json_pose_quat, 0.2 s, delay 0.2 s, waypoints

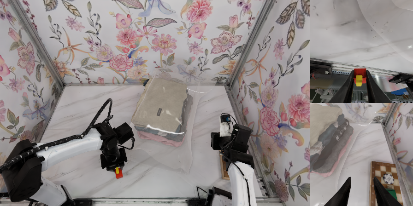R 276 -355 146, 77 0 -64, 0 -100 0, 53. L 144 101 92, -18 -6 -98, 32 -95 0, 27. Camera -133 -67 876, 64 0 -77, 0 -100 -1
{"right": {"position": [0.276, -0.355, 0.146], "rotation": [0.001, 0.906, 0.003, 0.423], "gripper": 0.053}, "left": {"position": [0.144, 0.101, 0.092], "rotation": [0.015, 0.983, 0.159, -0.093], "gripper": 0.027}}

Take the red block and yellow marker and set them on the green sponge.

{"right": {"position": [0.256, -0.303, 0.164], "rotation": [-0.016, 0.909, 0.029, 0.415], "gripper": 0.054}, "left": {"position": [0.168, 0.082, 0.122], "rotation": [0.022, 0.959, 0.264, -0.102], "gripper": 0.016}}
